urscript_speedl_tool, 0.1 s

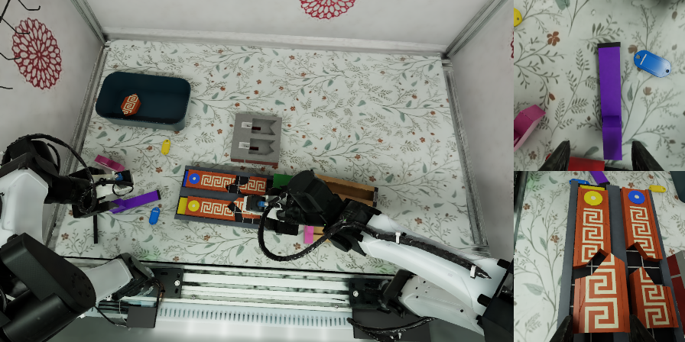R 24 696 150, -70 69 18, 12 -13 98, 45. L -350 720 189, 26 95 16, 27 9 -96, 51. Camera 800, 2 94 34, 100 -2 0

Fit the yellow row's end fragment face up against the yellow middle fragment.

speedl(in_tool([0.000, 0.000, 0.000, 0.00, 0.02, -0.05]), a=5) # right
rq_move(171) # right
speedl(in_tool([-0.025, -0.004, 0.011, -0.07, -0.09, -0.05]), a=5) # left
rq_move(114) # left
